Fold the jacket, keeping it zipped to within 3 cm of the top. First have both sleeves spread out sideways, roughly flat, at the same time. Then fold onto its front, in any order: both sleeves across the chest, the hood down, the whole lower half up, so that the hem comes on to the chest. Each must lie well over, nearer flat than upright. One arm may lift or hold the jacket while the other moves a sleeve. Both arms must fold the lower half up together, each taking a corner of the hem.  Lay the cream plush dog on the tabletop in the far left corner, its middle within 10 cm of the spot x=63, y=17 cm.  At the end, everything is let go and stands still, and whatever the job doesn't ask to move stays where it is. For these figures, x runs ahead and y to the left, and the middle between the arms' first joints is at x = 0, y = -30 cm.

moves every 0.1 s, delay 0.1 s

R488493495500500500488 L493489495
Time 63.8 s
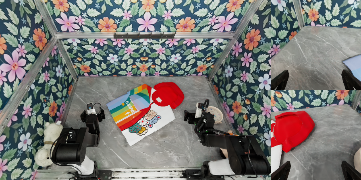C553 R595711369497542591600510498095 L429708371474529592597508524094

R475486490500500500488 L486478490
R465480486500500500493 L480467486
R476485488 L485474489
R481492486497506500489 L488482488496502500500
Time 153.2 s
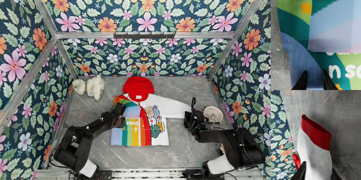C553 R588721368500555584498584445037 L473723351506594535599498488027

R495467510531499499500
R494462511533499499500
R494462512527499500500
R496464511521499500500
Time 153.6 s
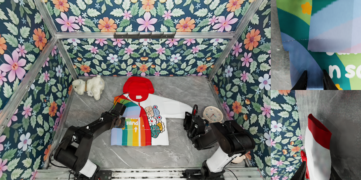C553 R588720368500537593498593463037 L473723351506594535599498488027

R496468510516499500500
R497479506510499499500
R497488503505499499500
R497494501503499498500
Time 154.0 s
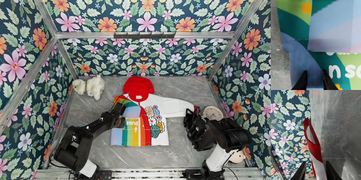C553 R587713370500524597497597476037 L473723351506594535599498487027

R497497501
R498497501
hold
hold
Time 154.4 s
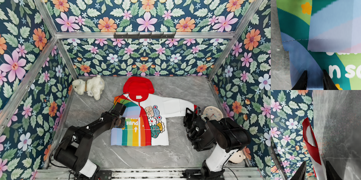C553 R587711371500521598499598479037 L473723351506594535599498487027

hold
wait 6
R500501500499500500495
R500501500499500500495
R500501500499500500494
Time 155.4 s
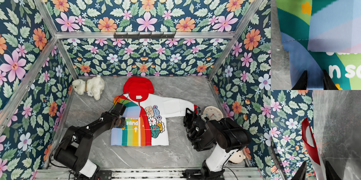C553 R587711371500521598499598479034 L473723351506594535599498487027

R500501500500500500494
R500500500500500501494
R500499500500500501494
R500499500500500501494
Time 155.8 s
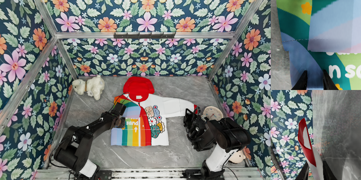C553 R587711371500522598499598478026 L473723351506594535599498487027

R500499500500500501494
R500498501501500501494
R500498501501500501494
R500498501501500501494
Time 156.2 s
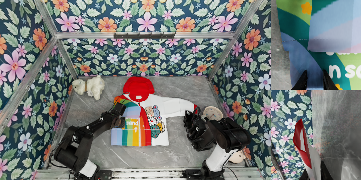C553 R587712371500523597499597477017 L473723351506594535599498487027

R500498501501500500494
R499498501501500500495
R500498500501500500495
R500498500501500500495
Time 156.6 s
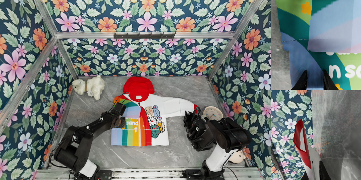C553 R587711371500522597499597478014 L473723351507594535599498487027

R500499500500500500507
hold
hold
hold
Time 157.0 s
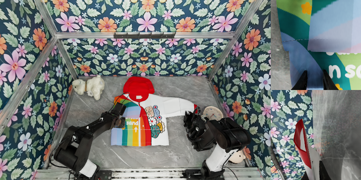C553 R587711371500522598499598478014 L473723351507594535599498487027

R494496500501498492500
R488493500502497484500
R483490500502495477500
R482490500502495473500
R482493499501494470500
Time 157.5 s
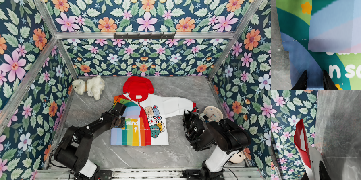C553 R583707371500518598511598482014 L473723351506593535599498488027

R483497498499495468500
R483499498498495467500
R482499498498494467500
R482501498497494466500
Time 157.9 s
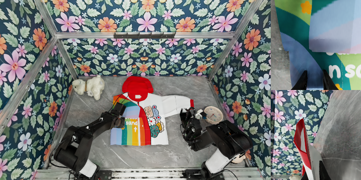C553 R578702372501512599536593488014 L472723351505594535599499489027

R482503497497494466500
R481504497496494466500
R481505497496494465500
R481505498495494465500
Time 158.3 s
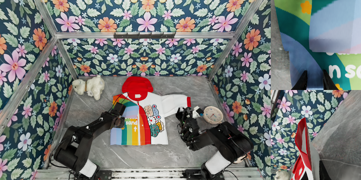C553 R574698372501509600560580492014 L472723351505594535599499489027

R481505498495494465500
R479506498495494465500
R479508497495494465500
R478509497494495464500
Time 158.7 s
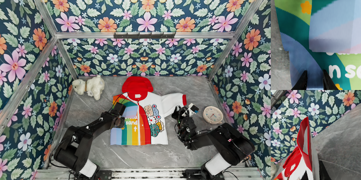C553 R569695372500507600578563495014 L472723351505594535599499489027

R478511497494496464500
R478513498493496464500
R479515498493496463500
R480517498493497463500
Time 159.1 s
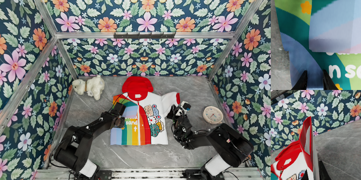C553 R560691372498506600593536500014 L472723351505594535599499489027

R479518498493497463500
R479520498493497463500
R479522498493498463500
R480524498493498463500
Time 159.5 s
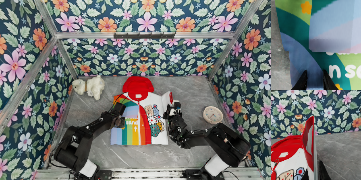C553 R554690371497506600599511502014 L473723351506593535599498488027

R481525499493498463500 L498501499
R482527499493498462500
R483528499493498462500
R483530498493498462500
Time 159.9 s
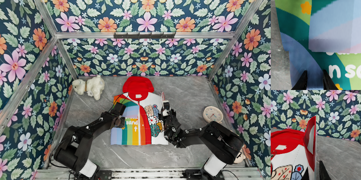C553 R546691371497507600599484505014 L473723351506593535599498488027

R485531498493498462500 L498501499
R487532498493498462500 L498501499
R488533498493499462500
R489534498493499462500 L499501499
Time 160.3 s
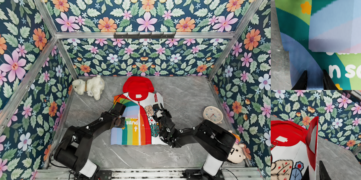C553 R539693371495508600590457508014 L473723351507593535599498488027

R490535498492499462500 L499501498
R492536498492499461500 L499501498
R493537499492499461500 L498501498
R493538499492498461500 L498501498
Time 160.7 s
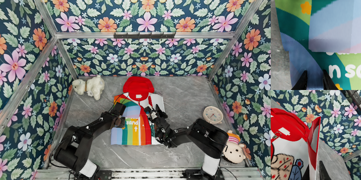C553 R533696371495510599574434510014 L473723352507593535599497487027

R494539499492498461500 L498501498
R500534499493499470500 L498501498
R501534498493500471500 L498501498
R502533498493500473500 L498501499
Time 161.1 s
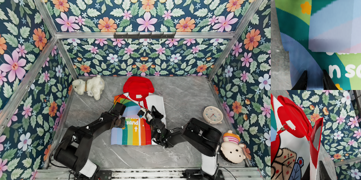C553 R528700371494513599551415514014 L473723351507593535599497487027

R501533499493500473500 L498500499
R505530499493501478500 L498500499
R506529499493501479500 L498500499
R506529499494502480500 L497500499
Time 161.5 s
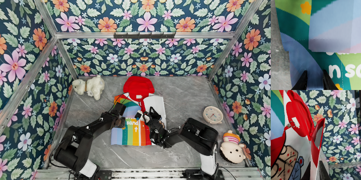C553 R526703371494515599536408516014 L474723351507593535599497487027

R504529499494501479500 L497500499
R504529499494501478500 L497500499
R507526499495502481500 L498500499
R509523499495503485500 L498500499
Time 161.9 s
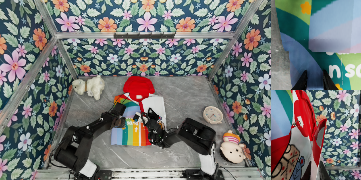C553 R524706370494517598525405518014 L474723351507593535599497487027

R511521500496504488500
R511519500496504490500
R511518500496504491500
R511518500496504491500
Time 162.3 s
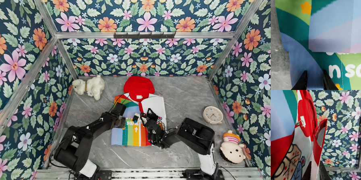C553 R523707370494518598520404519014 L474723351507593535599497486027

R511517500497504492500
R512515500497504493500
R512513500497504495500
R512510500498504497500 L498500501
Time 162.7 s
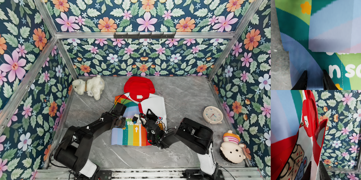C553 R523709370494519598516403520014 L474723351508593535599497486027

R512510500498504497500 L497500501
R512510500498504497500 L497500500
R512509500498504497500 L497500500
R512509500498504497500 L497500500
R512509500498504497500 L497500500
R512509500498504497500 L498500500
R512509500498504497500 L498500501
R512509500498504497500 L498500500
R512509500498504497500 L498500500
R512509500498504497500 L498500500
R512509500498504497500 L498500500
R512509500498504497500 L498500500
R512509500498504497500 L498500500
R512509500498504497500 L498500500
R512509500498504497500
R512509500498504497500
R512509500498504497514
R512509500498504497514
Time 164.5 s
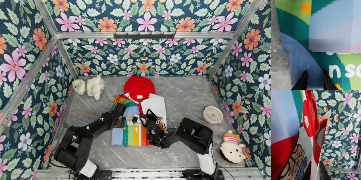C553 R523709370494519598515403520014 L474723351508593535599497486027

R510507500498503498509
R509506500498503499500
R509506500498503499500
R506504501 L504499501
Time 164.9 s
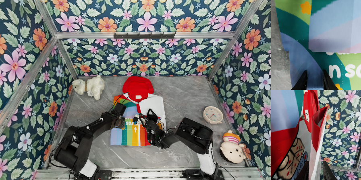C553 R526712370499522598511403522027 L471724351503594534599501488027

R493494500502498505500 L514498503501503494490
R488491500502496506500 L515497503501503494490
R489489488502496506500 L515498503501503494490
R490487479502496505500 L513497504501503494490
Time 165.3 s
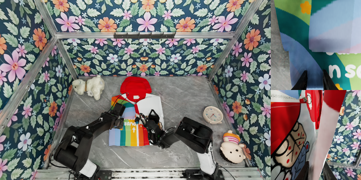C553 R529714370503523597510403523027 L470724350501594534599503489027

R492485472502497505500 L511497504502502495490
R491486477502497504500 L509497504502501496490
R494485482502498504500 L506498504
R497484487502500504500 L503498503
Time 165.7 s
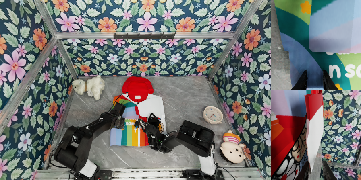C553 R528714363500524597510403523027 L472724350506594534599498488027

R498484485502500503500 L501499502
R496484486503499503500
R497485488502499503500
R498486489502500503500
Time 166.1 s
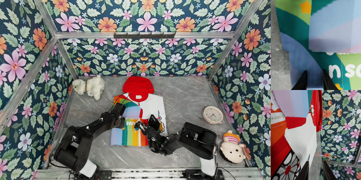C553 R528712359500523597510403523027 L473724351507594535599497487027

R497484490502500504500
R496485489502500504500
R497487491502499503500
R497488494502499503500
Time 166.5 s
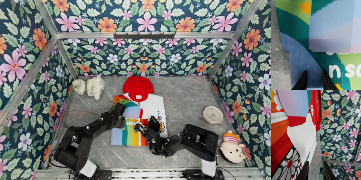C553 R528711357500523597511403523027 L473724351507594535599497487027

R497489496502499503500
R496488497502499504500
R496488497502499504500
R496488497502499504500
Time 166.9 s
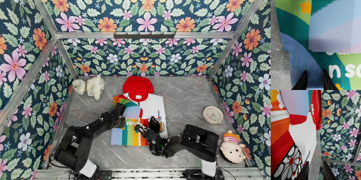C553 R528711356501523597510403523027 L473724351506593535599498488027

R496489498502499503500
R498493499
R499497500
hold
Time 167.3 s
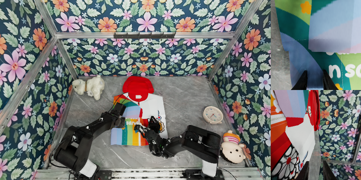C553 R527709355499522598513403522027 L473723351506593535599498488027

hold
hold
hold
hold
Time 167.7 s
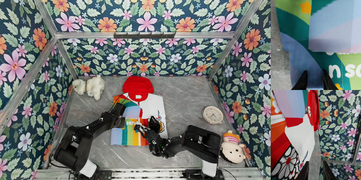C553 R527709355499521598513403521027 L473723351506593535599498488027

hold
hold
R507497505496503506506 L504500491
R514494509491505512506 L508500483
R519491513488507518508 L512500474
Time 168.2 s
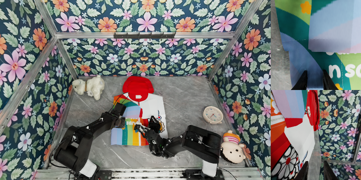C553 R528708355499522598515404522031 L474723351506593536599498488027

R521493516485508521505 L512502467
R520499516483507521506 L509504463
R520505513482506520500 L508506462497499501490
R519506512481506520506 L501506471497498502490
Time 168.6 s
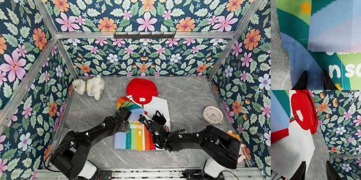C553 R534701360502531595538412528039 L480722344508592537599497486027

R518504512481506521500 L496506481497498502490
R517503513481506522506 L492506489497498502490
R516503513481506522500 L491506491497498502490
R515505514481506522505 L491506491497499502490
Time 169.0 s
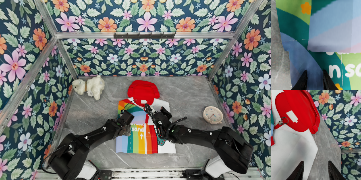C553 R541699365502544590558426535046 L482722340508592537599496486027

R513506515481506523500 L492506491497499502490
R512506516481506523500 L493505492498500502490
R510505517481506524500 L495503495
R508505518481506524500 L497502498
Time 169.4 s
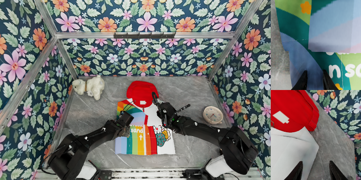C553 R547698372499556583575446538050 L481723338507593535599497487027

R506507519481505524500
R505514521480505524505
R504520522479505523505
R502522523479505523500
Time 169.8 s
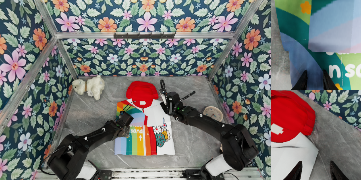C553 R551696380491565576588470537053 L480723337507593535599498487027

R501520524480505524500
R500519526480506525500
R500519527480506525500
R499520527480506525500
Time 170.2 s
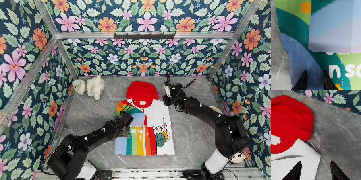C553 R553699391482572567595494532055 L480723337507593535599498487027

R500520525480506525500
R500520525480506525500
R500519525480506525500
R500519525479506526500
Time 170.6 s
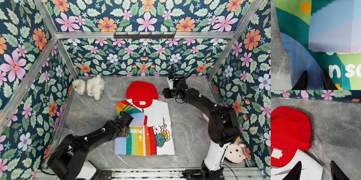C553 R555702402470575559595519523055 L480723337506593535599498487027

R501519524479506526500
R501520523479506526500
R501520522478506526500
R501520522478506526500
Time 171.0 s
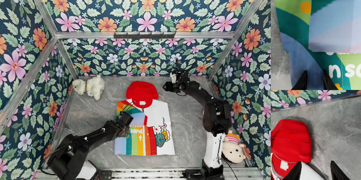C553 R556704414458574553590543512055 L480723337506593535599498487027

R501520522478506526500
R500521520477506526500
R499523518477506526500
R494526513477506526500
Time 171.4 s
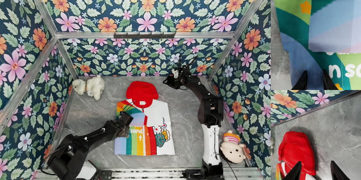C553 R557706425446569548578562499055 L480723337506593535599498487027

R491528507478505524500
R490527502480504521500
R490524499483503518500
R492520498485503515500
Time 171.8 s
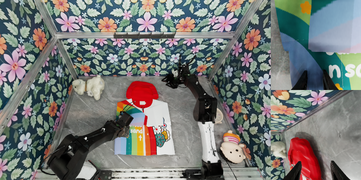C553 R555711431436564543565575485055 L480723337507593535599498487027

R493518498487502513500
R494517500489502511500
R495518498489501510500
R495520498489501510500
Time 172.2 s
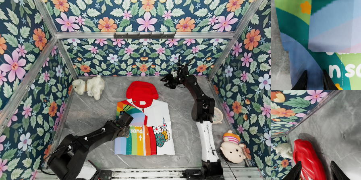C553 R552713433432560541557579479055 L480723337507593535599498487027

R495520498489501509500
R496519496490500508500
R498517494491500506500
R499516492492499505500
